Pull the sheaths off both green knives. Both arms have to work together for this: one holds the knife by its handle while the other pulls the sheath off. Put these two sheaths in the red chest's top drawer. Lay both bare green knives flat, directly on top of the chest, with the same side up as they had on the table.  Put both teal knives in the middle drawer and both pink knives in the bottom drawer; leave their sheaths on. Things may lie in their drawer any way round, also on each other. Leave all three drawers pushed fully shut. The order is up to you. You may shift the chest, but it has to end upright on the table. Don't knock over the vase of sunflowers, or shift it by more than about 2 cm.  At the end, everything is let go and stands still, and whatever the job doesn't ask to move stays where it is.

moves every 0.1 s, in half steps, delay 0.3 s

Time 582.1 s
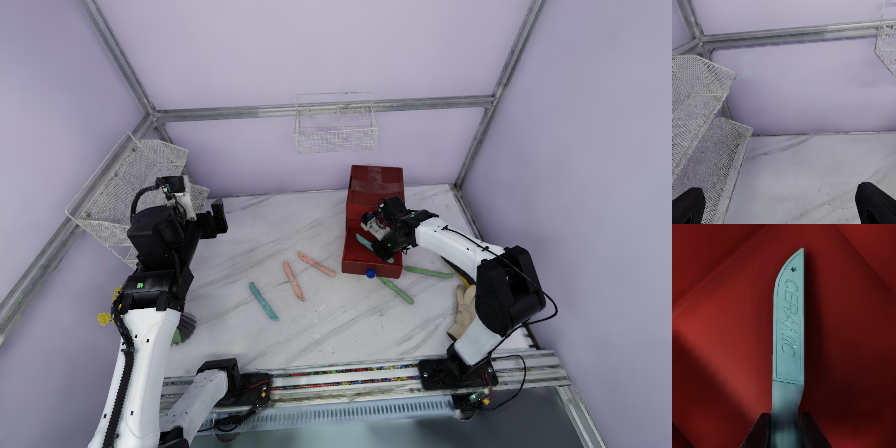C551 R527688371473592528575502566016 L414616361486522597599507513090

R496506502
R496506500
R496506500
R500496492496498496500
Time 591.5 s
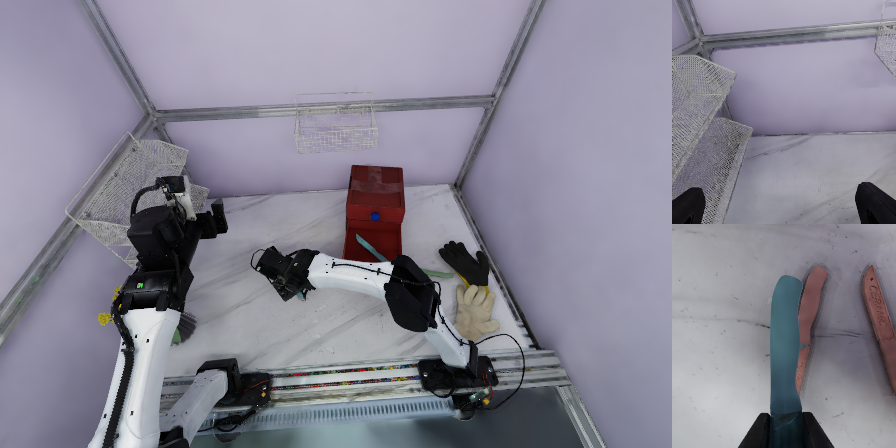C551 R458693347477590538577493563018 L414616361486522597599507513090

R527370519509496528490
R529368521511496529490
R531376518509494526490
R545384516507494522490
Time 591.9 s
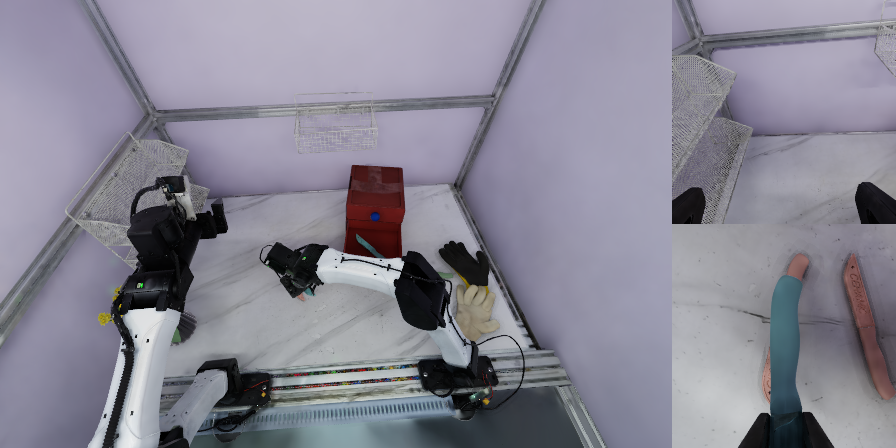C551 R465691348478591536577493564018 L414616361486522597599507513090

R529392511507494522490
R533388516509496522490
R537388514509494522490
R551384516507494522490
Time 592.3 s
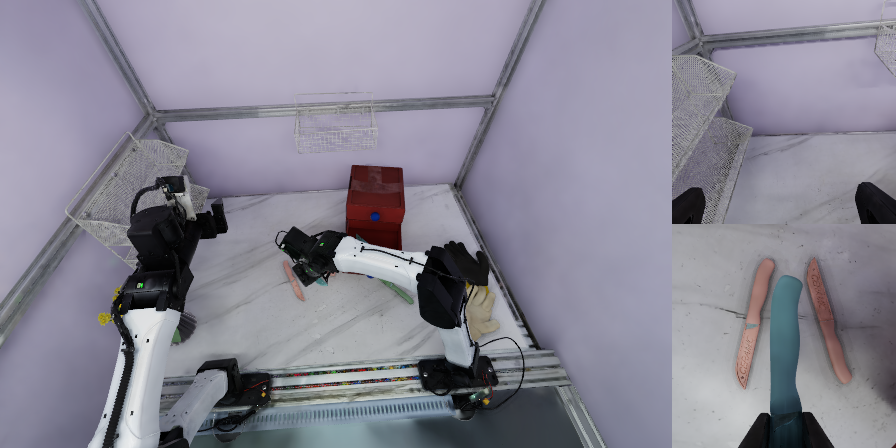C551 R473684352477591535577494564018 L414616361486522597599507513090

R535392512509494522490
R537392516511494525490
R539398516513494523490
R551398518513494523490
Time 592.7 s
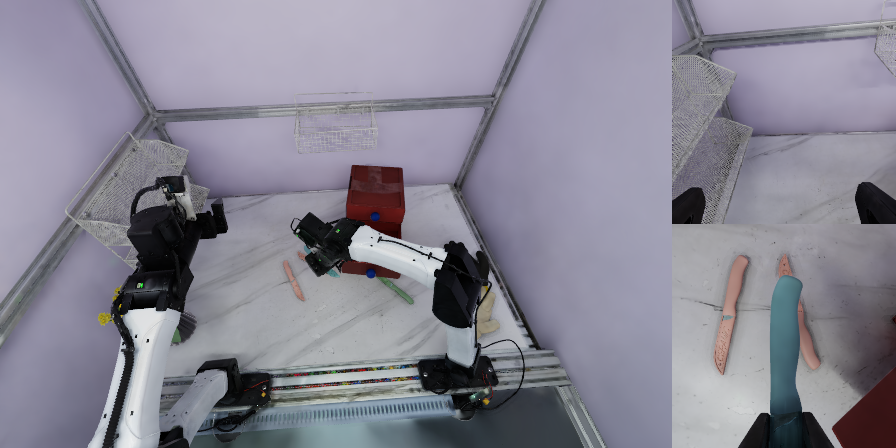C551 R483677356478592534578495562018 L414616361486522597599507513090

R539400518513494523490
R545408522515494523490
R547420522515494523490
R557428525515494523490
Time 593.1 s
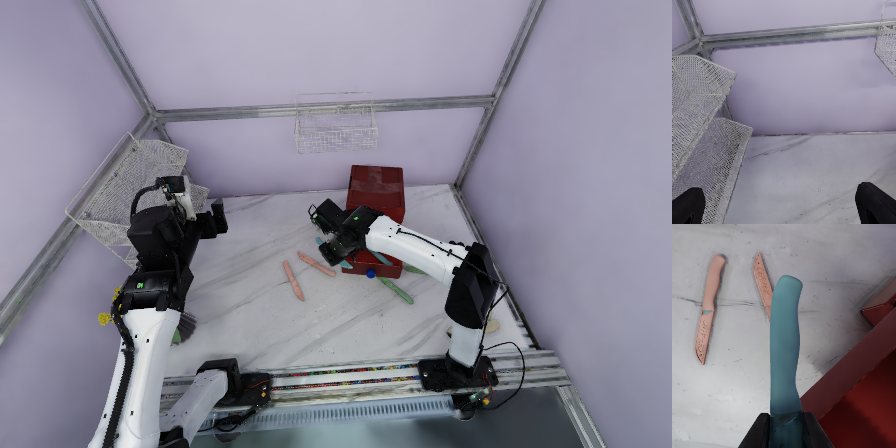C551 R493672361478592533579496562018 L414616361486522597599507513090

R541426522517494523490
R537430522519492523490
R533438520519492523490
R537446520519492523490
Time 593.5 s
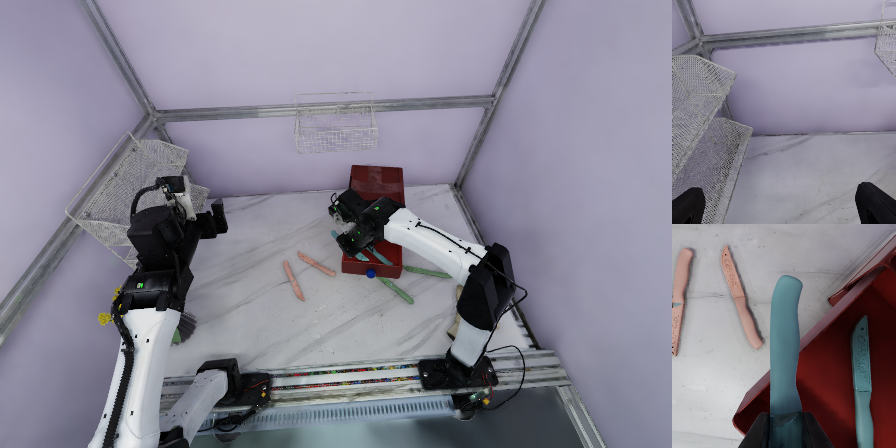C551 R503671364479592532580497560018 L414616361486522597599507513090

R533442526521494523490
R509434522525492523490
R497432518525490523490
R495432516525490523490
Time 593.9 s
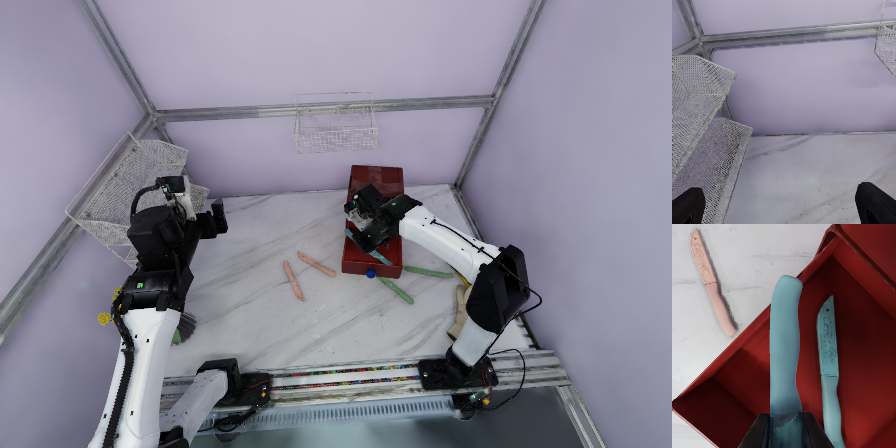C551 R514673367480593530581498559018 L414616361486522597599507513090

R499434516525492521490
R501434518525494521490
R495432518525494521490
R491432516525494521490
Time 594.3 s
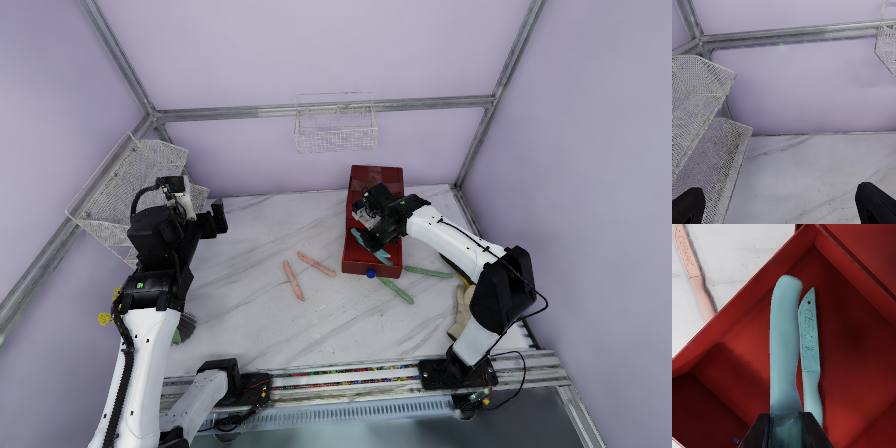C551 R519674369479593529580499560018 L414616361486522597599507513090

R491432516525494521490
R491432516525494519490
R489432516525494519490
R485430513525494519490
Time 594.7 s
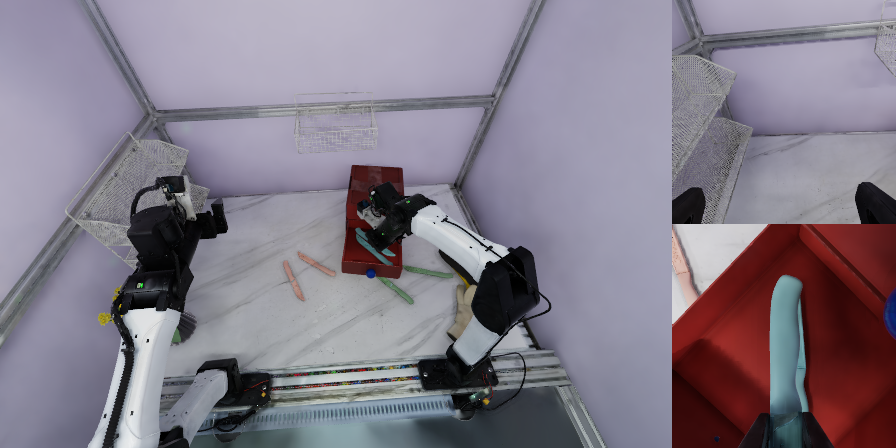C551 R524675371479593529581500559018 L414616361486522597599507513090

R481430511525494519490
R479430511525496521490
R477428511525496521490
R477428511525496521490
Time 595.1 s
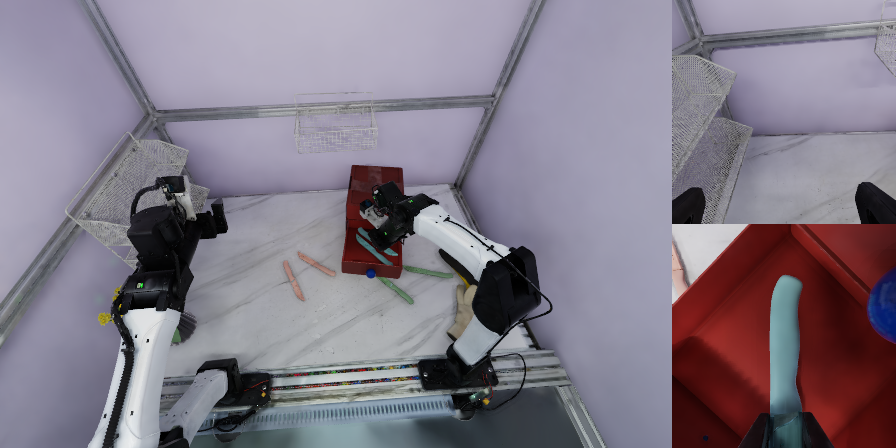C551 R525676371479594529580499559018 L414616361486522597599507513090

R477428511525496519490
R481434511523496517490
R486450507517496513490
R488472505512498509490
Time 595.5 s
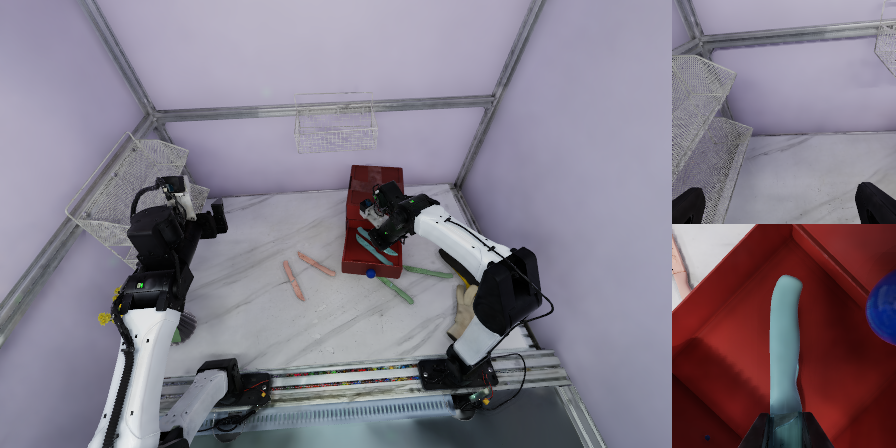C551 R525674372477592530580500560018 L414616361486522597599507513090

R492488504504498504490
hold
hold
hold
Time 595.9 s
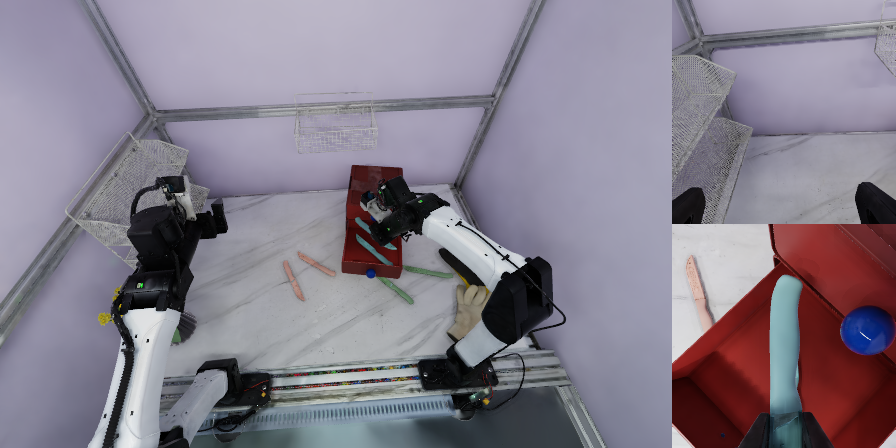C551 R523667373471588538580500561018 L414616361486522597599507513090

hold
R498508504502500500490 L510500502502504494500
R496512508504500500490 L522500505504510490500
R496532510506500502490 L540508510507518480494
R498548510 L555516515509526472494
R500562506 L569524517510532464493
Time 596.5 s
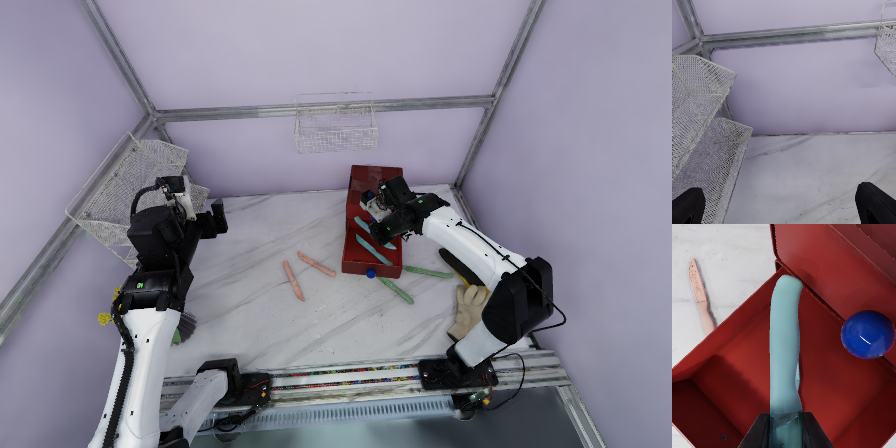C551 R523667373470587539579501561018 L414616362486522597599507513090

R500562506504498502490 L575524520510534460500
R500558506 L581522518510536456494
R500554504504498502490 L581520518510536454500
R498542506 L581520516508538454494
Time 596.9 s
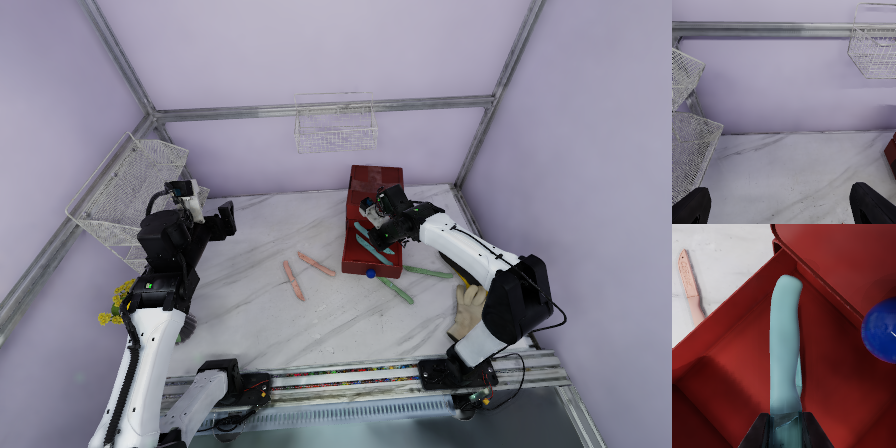C551 R523675373470587538579501561018 L421621364499522598600495502082

R500534506504500500490 L581522516504538454500
R500526504 L581524514500538456494
R502524502500500498490 L582526510498540456500
R502518502498500498519 L578526500496538456494
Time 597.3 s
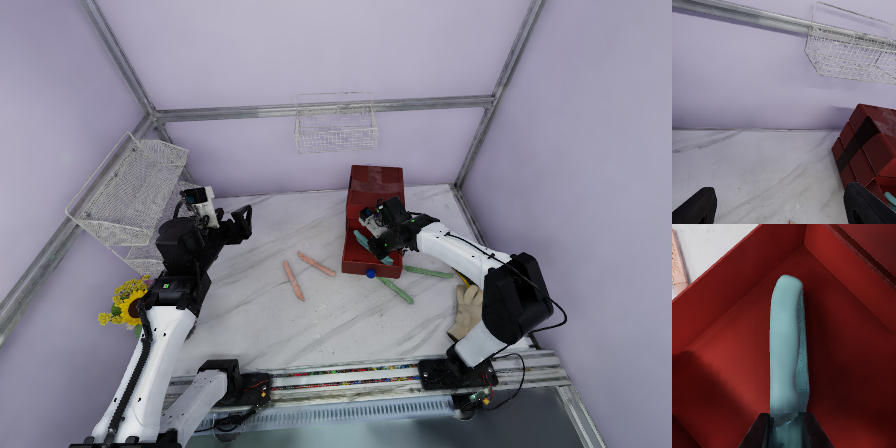C551 R523683372469587538578501562018 L431626366517519597596477488076

R502516500498500498519 L576526494494538456500
R506508494494500496516 L577524488492538458495
R511498486490500494500 L575522488490540459500
R511470486492504496500 L573524485488540459494
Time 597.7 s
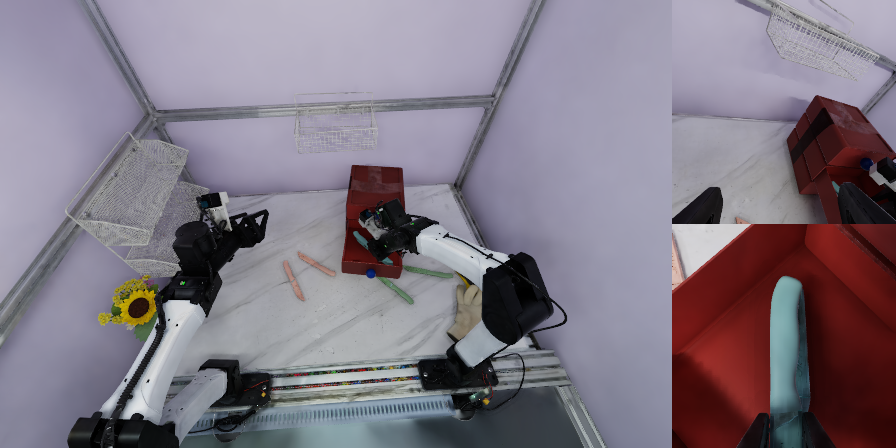C551 R523685373469587539578500562027 L444634367540517590584454471068

R509442488496508496500 L571526483488540461500
R503420484508518502500 L573528479486540461494
R501412474516528507500 L571524479484540463500
R497432446520538509506 L569522479482540465495
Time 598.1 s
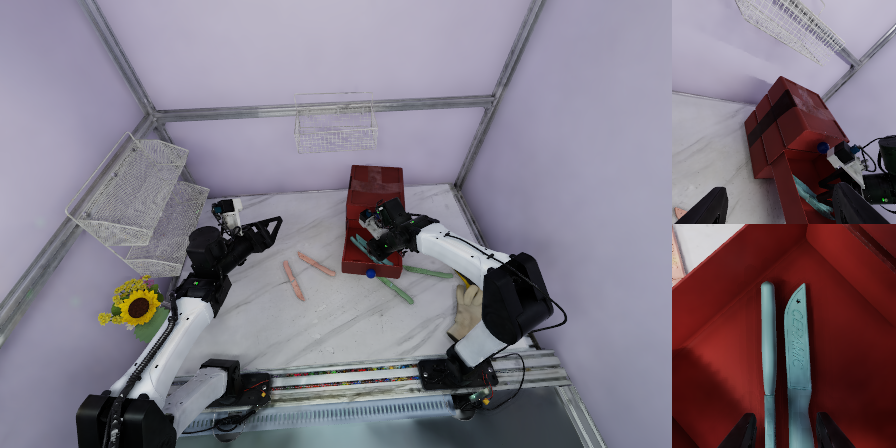C551 R523683372470588537578500562035 L454640366558513581568437462062

R493456428521544511506 L565520479482538467500
R505492442514540507500 L549514480487530475500
R508506448514542507500 L545514478487528477500
R504504452518546509500 L545516476485530477500
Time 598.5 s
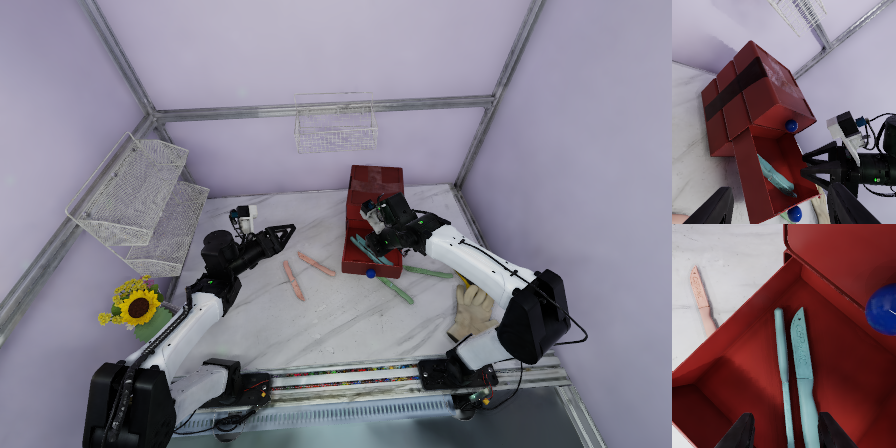C551 R520669367468582548583500556039 L464647364573510568548422460055

R504504456518542509500 L541518478485528481500
R506496464524546509507 L543526474479530481492
R519494485530556509507 L546526468477534479492
R526498497536562508507 L548534460473538479493
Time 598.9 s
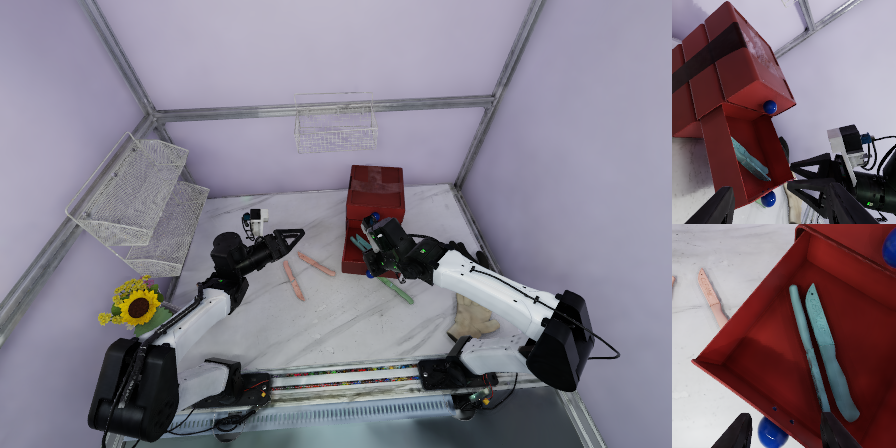C551 R518670354472578556589499545041 L471650362582507556534414461054

R530498505540562508500 L546540456469540478500
R521512511537556512500 L544536454469540480495
R510530506533548514500 L544532452469540480500
R502558504524536509500 L542530452469540482494
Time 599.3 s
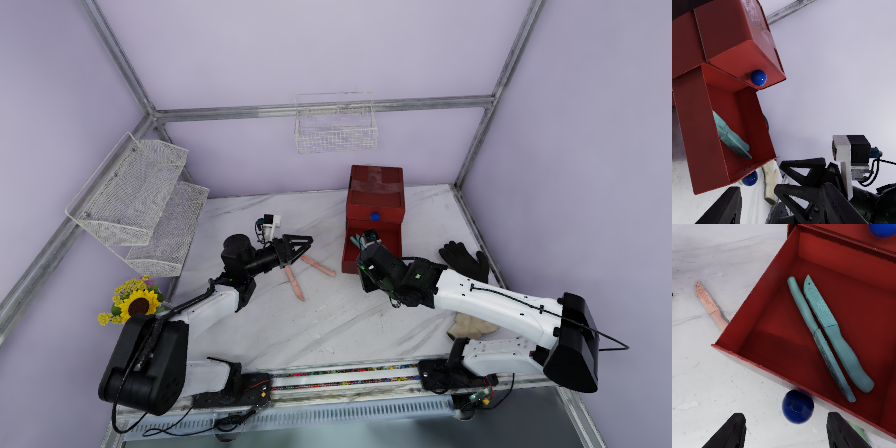C551 R517671348479572566595499531048 L477655359589506545522408468046

R500572504516528507500 L540532454469540484500
R503558518516520505500 L536532458469536486500
R503540530518516503500 L532530461471532489500
R503514558522514505500 L523524471478524493500
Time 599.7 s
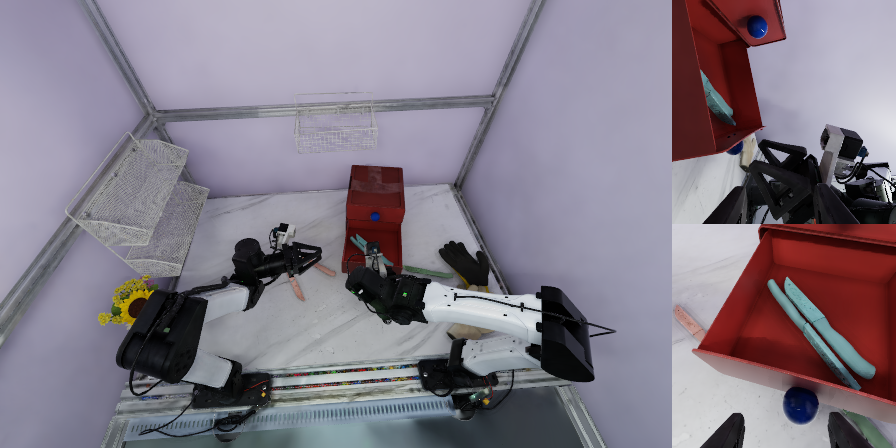C551 R517677347490562578599500513050 L485662353597503525507402484039

R506496584526514505500 L517518481484516495500
R505496570520510503500 L511510488490510498500
R505494572520508501500 L506506492494506498500
R506494576520506499500 L504504494
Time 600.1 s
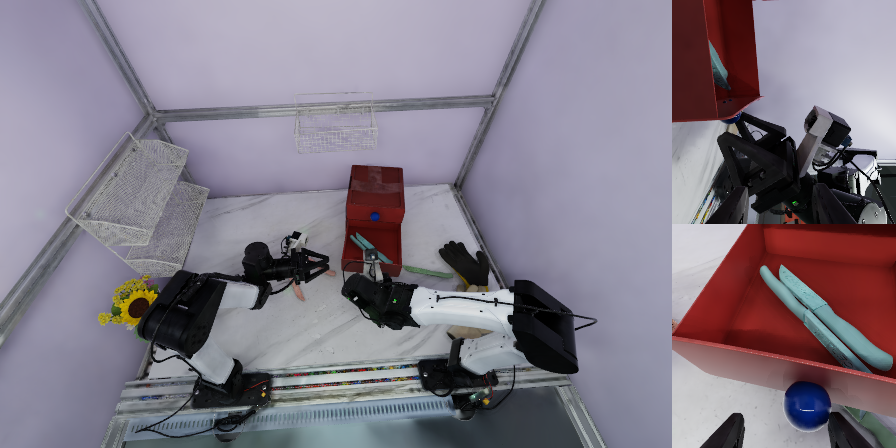C551 R517684351493558581600502507050 L489668349599501511501400498038

R506496574520506499500 L502504496
R512498583520508499500 L502506496
R514498585522508499500 L502508496
R514498581520508499500 L502506496
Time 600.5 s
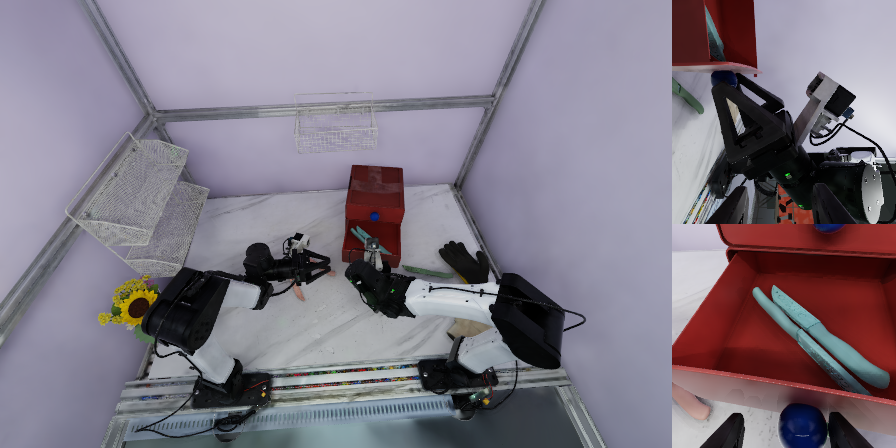C551 R518683362496551586600503503050 L490668348600500509500400501038

R516500585518508497500 L502504496
R516500583516508495500
R514496579516508497500
R511492573514508499500
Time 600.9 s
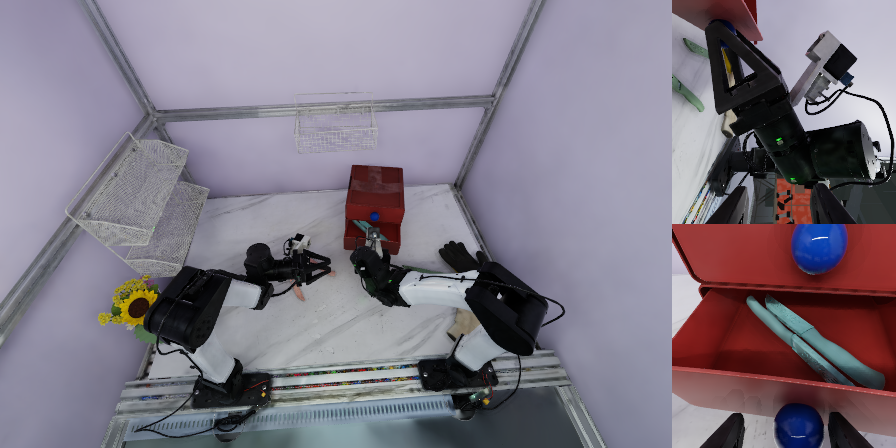C551 R520684374500544590600502499050 L490668348600500508500400502038

R509490563512506499500
R507492554510506498500
R506494542508506500500
R506496536508506500500
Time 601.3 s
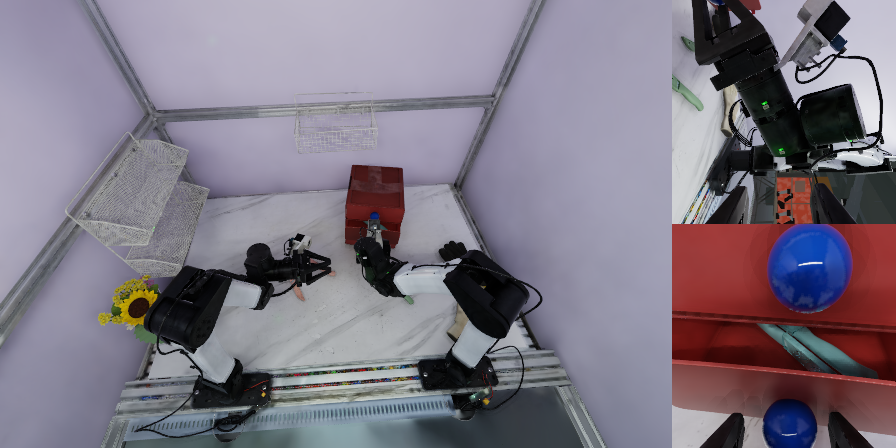C551 R523686385504540591600499496050 L490668348600500508500400501037

R506496532506506500500
R506496532506504500500
R507496530504504500500
R507498528504504500500
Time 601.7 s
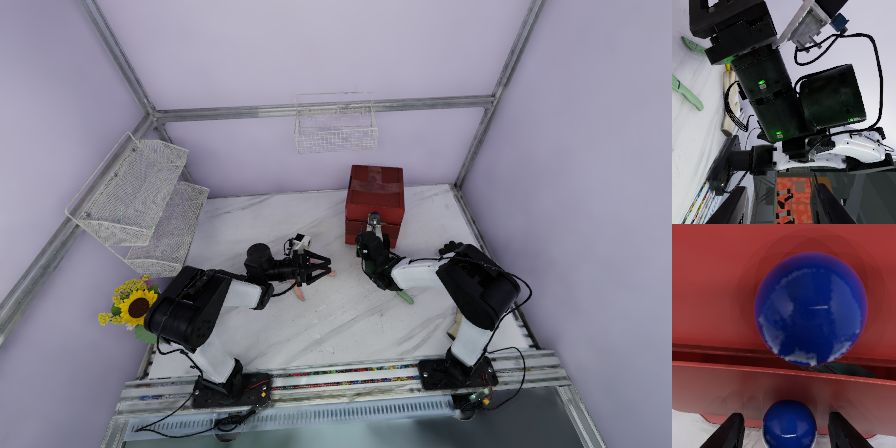C551 R523686390505538592600499495050 L490668348600500508500400501037

R507498528504506500500
R505500526504506500500
R505500522504506500500
R507500520504506502500
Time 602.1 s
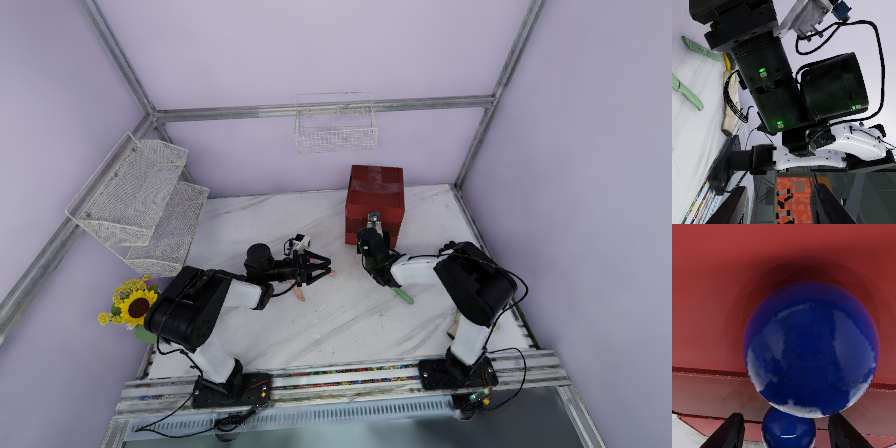C551 R524685393505538592600499495050 L490668348600500508500400502037

R509498518504506502500
R509498518504506502500
R509498518504506502500
R509498518504506502500
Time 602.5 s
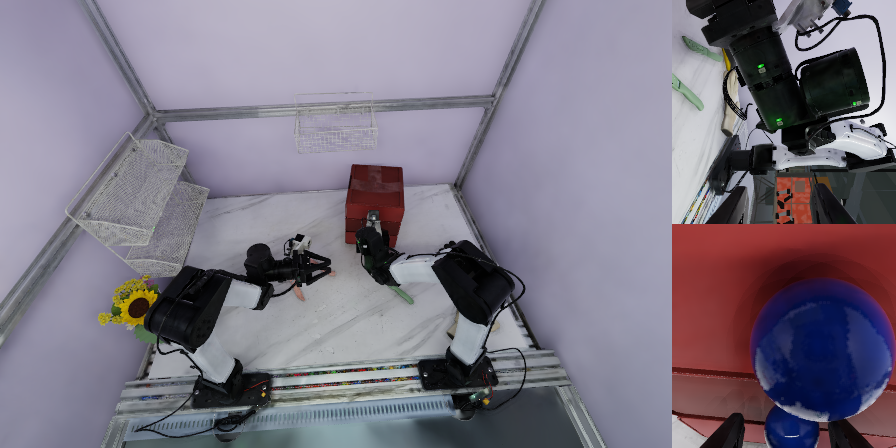C551 R523686394505538592600498495050 L490669348600500508500400502037

R507498514
R506496508
R502498504
hold
hold
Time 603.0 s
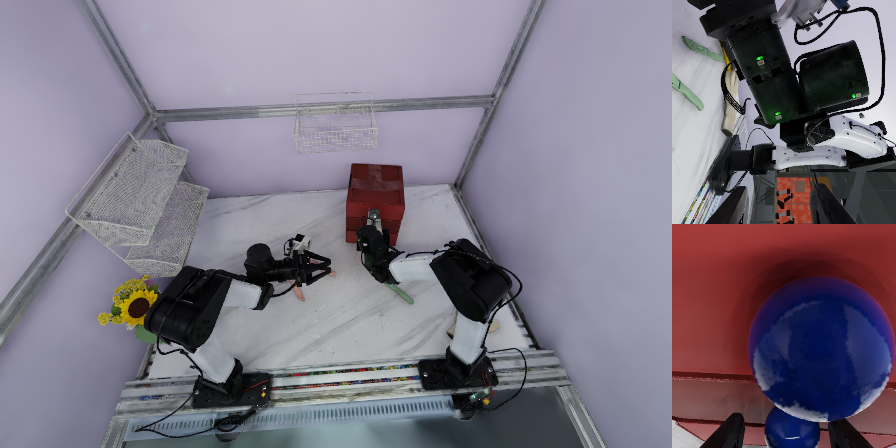C551 R524686396506537593600499494050 L490669348600500508500400502037

hold
hold
hold
hold
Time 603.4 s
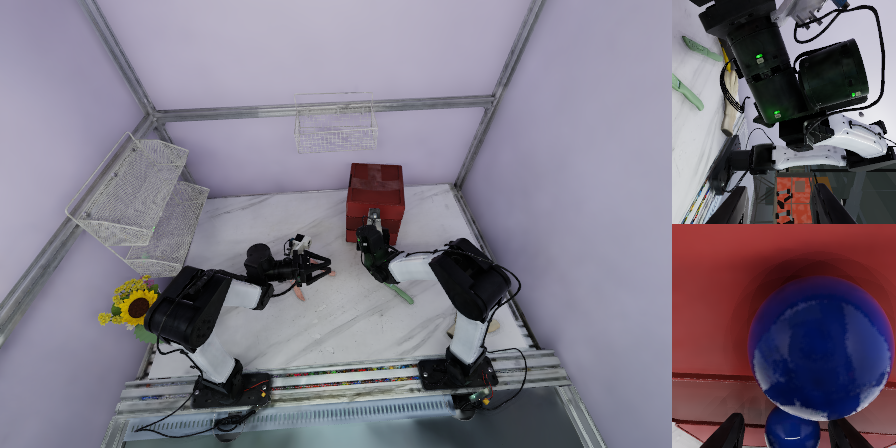C551 R524686396507537593600499493050 L490669348600500508500400502037

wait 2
R502498490
R505498480500504498500
R502502460498498500500
R497506440494492500500
R496514416488478501500
R491516403482466503500
R497524398474454503500
R501534396468448500500
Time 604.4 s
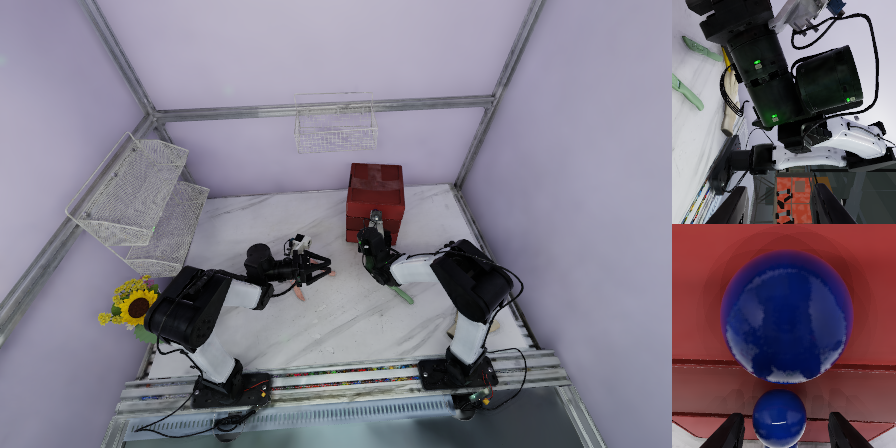C551 R526687393508537593600498492050 L490669348600500508500400502037

R513546393464444494500
R523554393462444492500
R516552415468454490500
R514554413466452490500
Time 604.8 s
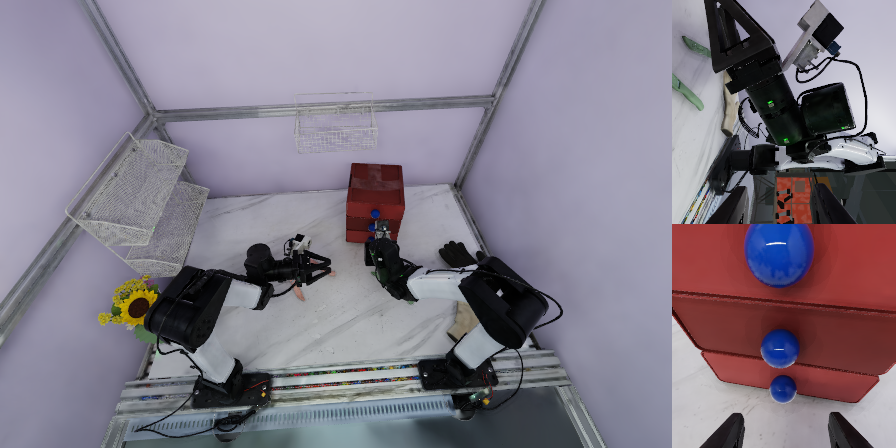C551 R527686380491543590600502509050 L490669348600500508500400502037

R515558405465448488500
R514554413469456488500
R521552405471456489500
R525554399469452486500
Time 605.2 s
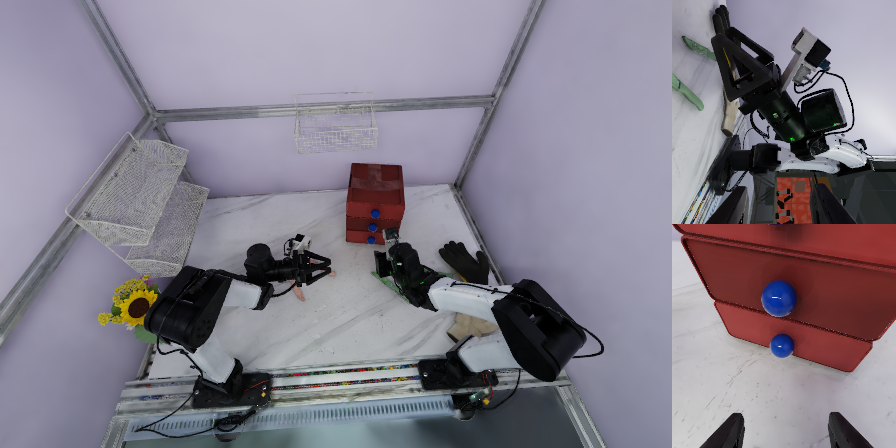C551 R532689371477552582597502526050 L490669348600500508500400502037

R524554407471458489500
R527550403471456487500
R523554399469452486500
R519554405471456489500
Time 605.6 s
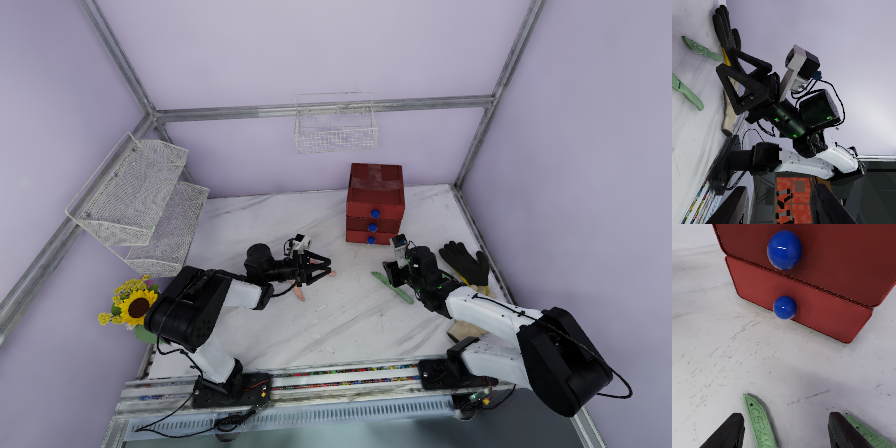C551 R537691364469559575593501538050 L490669348600500508500400502037

R517554407471458489496
R508554408470458491500
R508550410472462493500
R506542418476466495500
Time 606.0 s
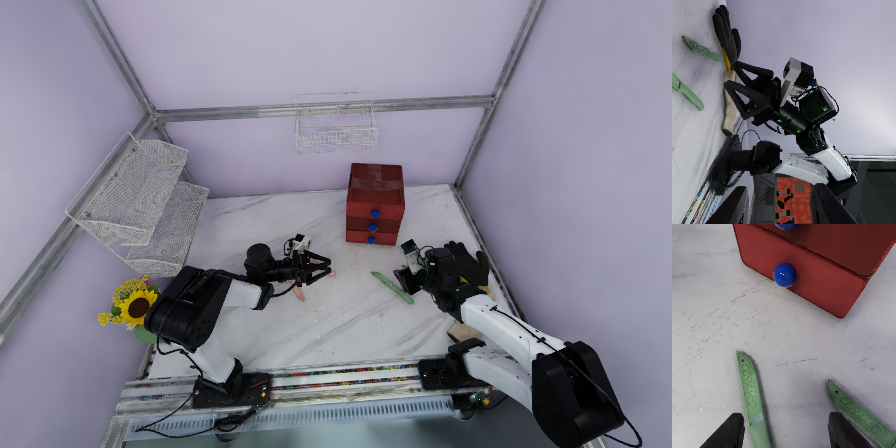C551 R545692357464566566586498550050 L490669348600500508500400502037

R493536430480470497500
R491534433480472499500
R493532440482476499500
R497528442484478501500
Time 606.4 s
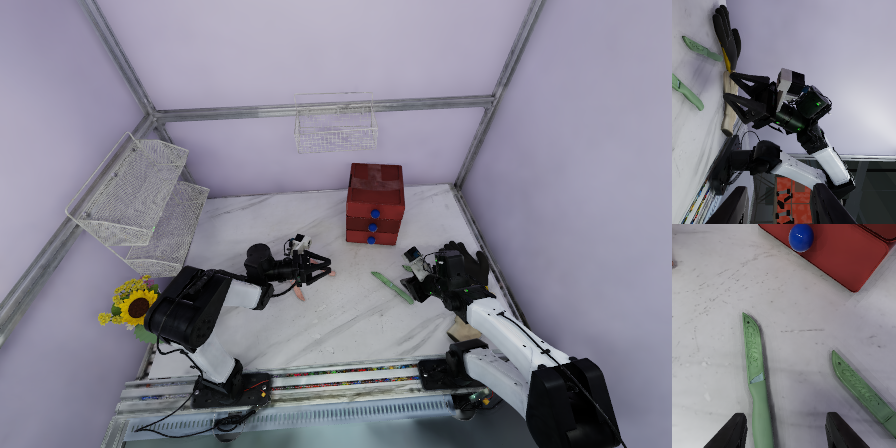C551 R550695351461572557580496559047 L490669348600500508500400502037

R495524444484478501500
R493522444484478501500
R491522443484478503500
R488518451486482505500
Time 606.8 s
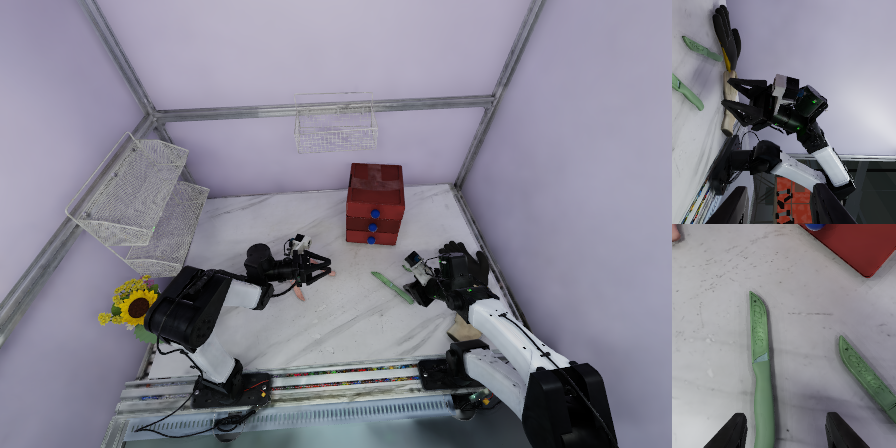C551 R551697348460575553577495564047 L490669348600500508500400502037

R484512457488484505500
R480510461490486508500
R480510463490488508500
R480508465490488508500
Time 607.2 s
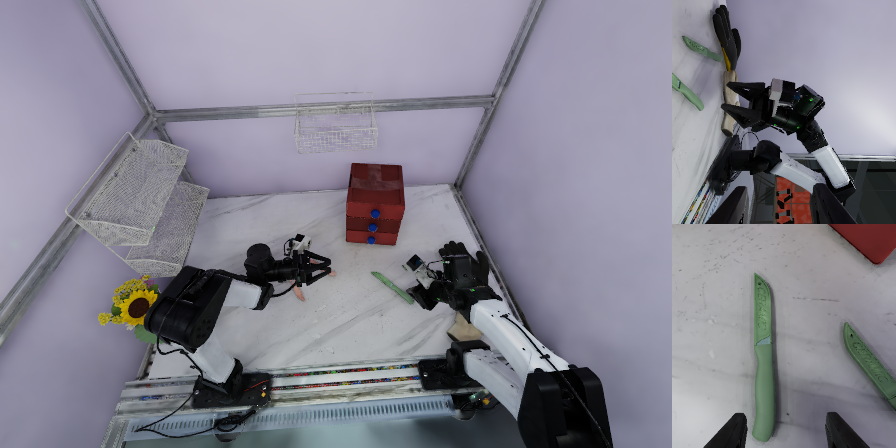C551 R553698345460577549574495567047 L490669348600500508500400502037

R480510465490488508500
R483510469490492508500
R489510475492494506500
R493510482494496504500
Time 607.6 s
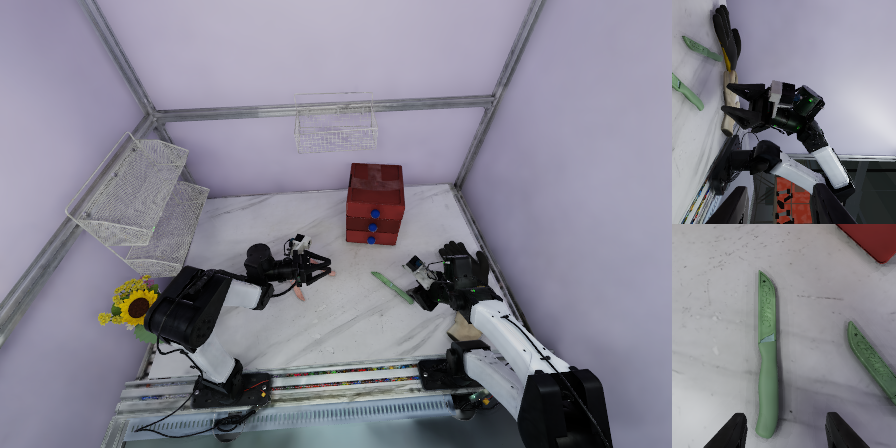C551 R553698344459577548573496568047 L490669348600500508500400502037

R497512488
R498508494
hold
hold
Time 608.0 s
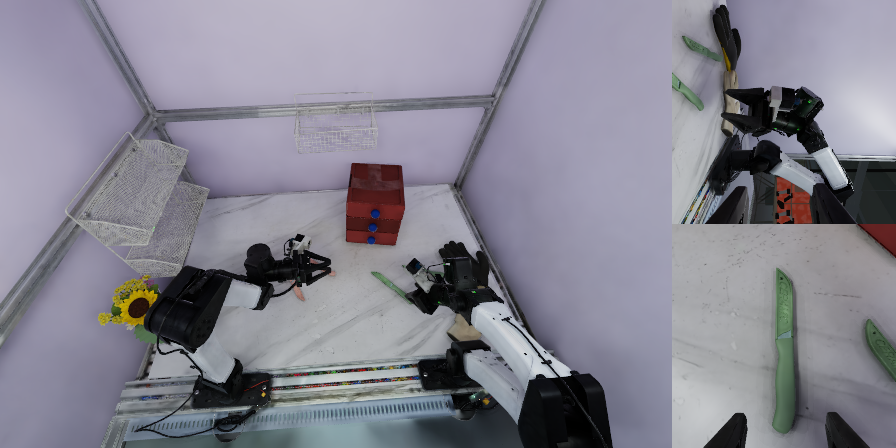C551 R551699341455578544571500571047 L490669348600500508500400502037

hold
R499502512504502498500
R497506524508504498500
R492518534510504498500
R492528542510506498500
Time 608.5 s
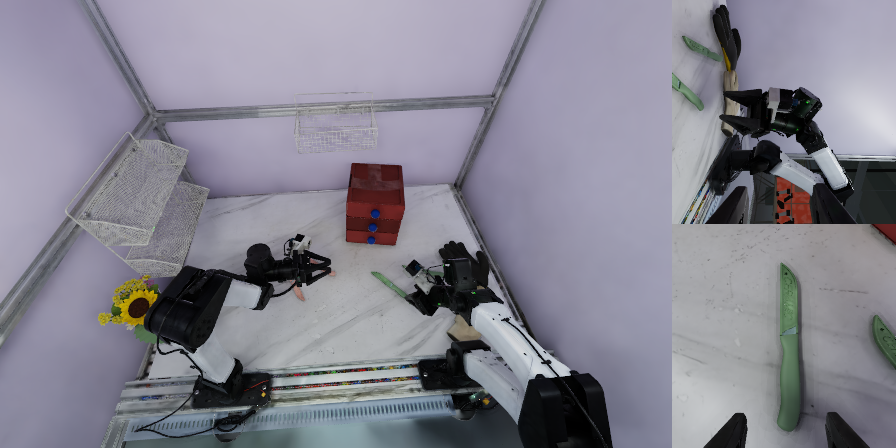C551 R551700340455578544570501571047 L490669348600500508500400502037

R492538538508508498500
R492540536508508500500
R497532530508508500500
R499526528508508500500
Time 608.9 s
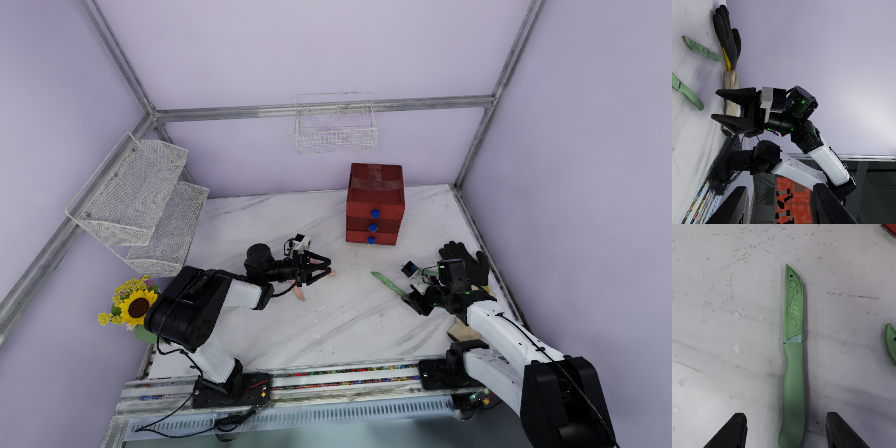C551 R549704342454578543569501573047 L490669348600500508500400502037

R503516524508508498500
R505514520508506498500
R509512516508506498500
R509514514506506498500
